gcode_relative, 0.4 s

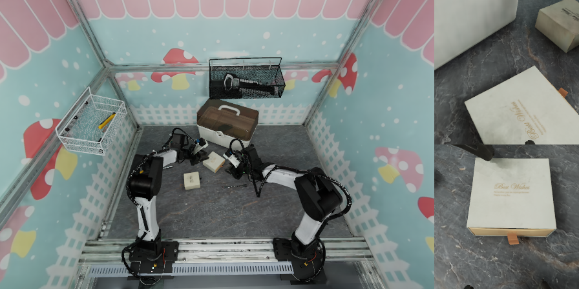R 367 -29 73, 44 60 -67, 79 -61 -2, 40. L 447 97 68, 26 -82 -52, -94 -33 3, 26. Camera -124 46 887, 62 -1 -78, -1 -100 1

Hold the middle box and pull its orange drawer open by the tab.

T1 G91 G1 X-0.6 Y-0.6 Z0.0 A-0.1 B-0.1 C-0.1 S40.5
T2 G91 G1 X-0.3 Y0.1 Z-0.1 A0.0 B0.0 C0.0 S26.6
